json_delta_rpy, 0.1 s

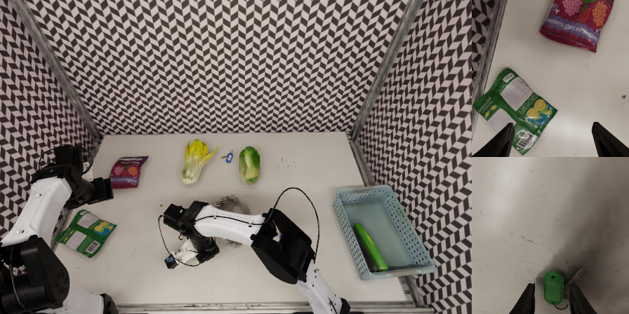R 203 56 23, 0 -1 -100, 85 53 0, 33. L 339 398 143, 34 11 -93, 31 -95 0, 82. Camera -109 -48 883, 64 0 -77, -1 -100 -1

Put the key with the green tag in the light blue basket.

{"right": {"grip": 0.37}}
